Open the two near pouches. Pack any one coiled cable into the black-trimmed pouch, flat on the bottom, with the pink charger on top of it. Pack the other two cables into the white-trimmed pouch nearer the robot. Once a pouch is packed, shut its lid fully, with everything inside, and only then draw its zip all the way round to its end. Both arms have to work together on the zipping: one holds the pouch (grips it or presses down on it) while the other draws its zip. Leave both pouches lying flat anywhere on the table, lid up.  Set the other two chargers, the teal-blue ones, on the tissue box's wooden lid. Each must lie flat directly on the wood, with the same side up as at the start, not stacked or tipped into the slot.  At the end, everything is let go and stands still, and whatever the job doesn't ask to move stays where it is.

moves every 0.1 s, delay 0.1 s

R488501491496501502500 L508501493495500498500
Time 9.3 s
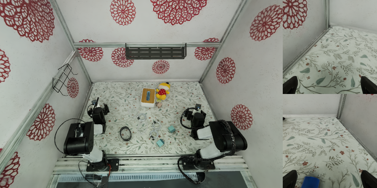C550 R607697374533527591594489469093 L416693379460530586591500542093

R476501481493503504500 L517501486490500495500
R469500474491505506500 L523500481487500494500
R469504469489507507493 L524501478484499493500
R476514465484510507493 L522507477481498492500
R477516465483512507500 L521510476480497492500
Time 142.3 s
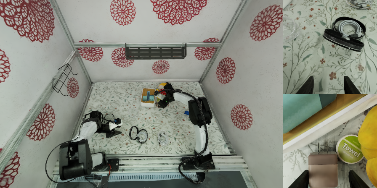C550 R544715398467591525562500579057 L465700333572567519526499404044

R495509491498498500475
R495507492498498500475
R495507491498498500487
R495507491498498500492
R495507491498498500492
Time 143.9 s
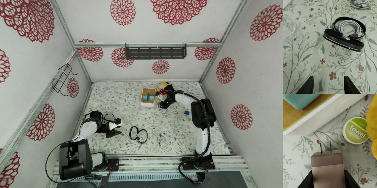C550 R546708390473592528571499571040 L465700333572567519526499404044

R485468468505521501490
R487480467504523501490
R488485469504525501490
R489485473505524501490
R488485473505523501490
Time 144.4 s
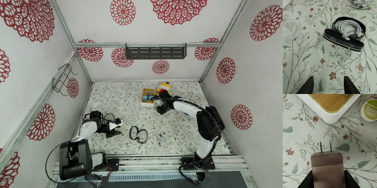C550 R538704373482593533584497554040 L465700333572567519526499404044

R488486472505523501490
R489488469504524500490
R494488478504519501490
R494490478504519500490
R493492475504520499490
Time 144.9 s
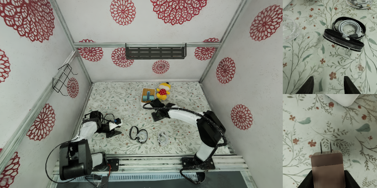C550 R530704361490592537593496536040 L465700333572567519526499404044

R489493470504522498490
R486493464503521498490
R489493465503523498490
R490493469504524498490
R488493470505524498490
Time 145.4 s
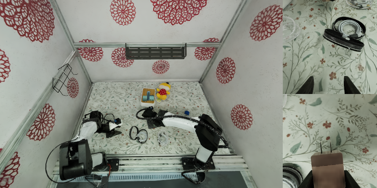C550 R522705345499592539598494517040 L465700333572567519526499404044

R488494470504524497490
R488493470504523497490
R485493474505522499490
R485493478506519500490
R486492483506517501490
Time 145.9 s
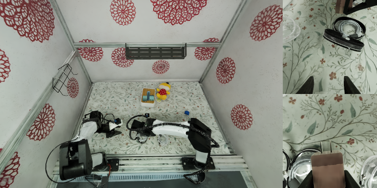C550 R511706332507592539600494496040 L465700333572567519526499404044

R489492488506514500490
R497491496505511499490
R500494497505508498490
R502496498505506497490
R500497497505504497490
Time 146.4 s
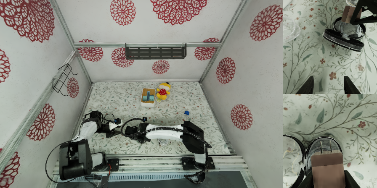C550 R506706327508591540599498484040 L465700333572567519526499404044

R499497497505502497490
R499496498505502497490
R499495500505502497490
R501494501504501497490
R502492506505502498490
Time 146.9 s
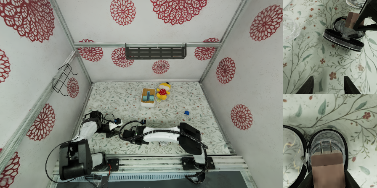C550 R503709324509591540598498482040 L465700333572567519526499404044

R503491510505502499490
R503491510505502499490
R503491509505501498490
R503491508505501498490
R503491508504501498490
R504491509504501498490
R504491508504501498490
R504492507504500498490
R504492507504500498490
R504492507504500498490
R504492507504500498490
R504492507504500498490
R504492507504501498490
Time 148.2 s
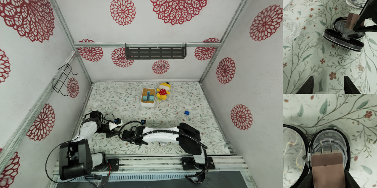C550 R503708324509591541598499481040 L465700333572567519526499404044

R504493505503501498490
R503494504
R503496503
R502497502
R502497502
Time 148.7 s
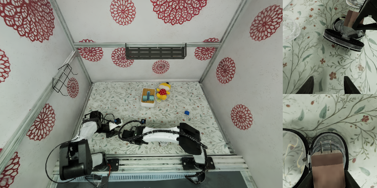C550 R503707325510590543598498481040 L465700333572567519526499404044

R502497502
R502497502
R502497502
R502497502
R502497502
R502497502
R501498502
R501498502
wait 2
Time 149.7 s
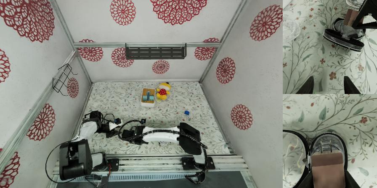C550 R504706325511590543598497481040 L465700333572567519526499404044

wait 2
R500507501
R499514500501499500490
R499519500
R500524500
R503527499499498498490
R505527498499498497490
R505520498499499497490
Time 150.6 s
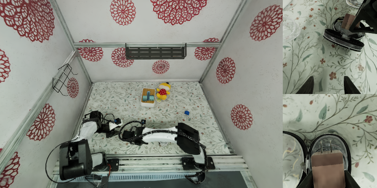C550 R504712326510589544598498481040 L465700333572567519526499404044

R503515498
R502510499499499498514
R502509499499499499509
R502508498499499499506
R502508498
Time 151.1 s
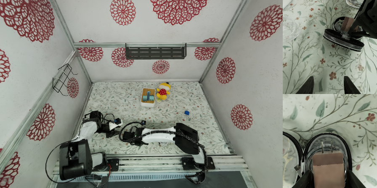C550 R504713326511589544598497481049 L465700333572567519526499404044

R503509498
R503509498
R503509498
R507502497499499497500
R510495496499499496500
R511483496499499495500
R511472496499499496500
R500462494498500502500
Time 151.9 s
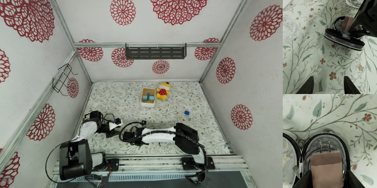C550 R506712325515589543598493481049 L465700333572567519526499404044

R489455492498502509500
R494460479497504515490
R503470464496506518490
R509483467495505514495
R511492462495505512490
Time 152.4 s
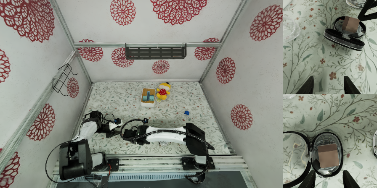C550 R507699320505590543597505477040 L465700333572567519526499404044

R512499462494506512490
R516502460494506511494
R514499462494505511489
R509496468495504511489
R508498473496502509494
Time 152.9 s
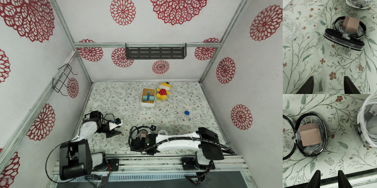C550 R513700309499591540595513471020 L465700333572567519526499404044

R507499477496501507500
R507500479496501505500
R505499482496501505500
R505499483496500504500
R505499484496500504500
